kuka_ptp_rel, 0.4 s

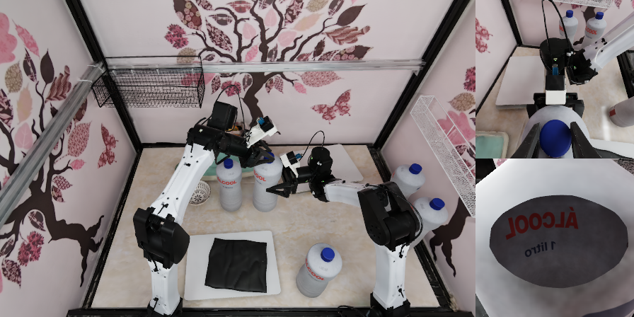R joints 19 119 72 44 -80 -2, 384 1 217, -15 99 0, 99 15 -2, 78. L joints -22 111 122 -58 48 37, 385 5 343, 14 -85 -51, -98 -17 2, 30. Camera -128 87 918, 66 1 -75, -1 -100 -2

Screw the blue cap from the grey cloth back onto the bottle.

R: PTP_REL {A1 0.00, A2 0.00, A3 -0.06, A4 0.00, A5 0.37, A6 -0.07}
R: GRIP(37.9)
L: PTP_REL {A1 0.08, A2 -0.02, A3 0.06, A4 0.00, A5 -0.37, A6 -0.57}
L: GRIP(54.4)
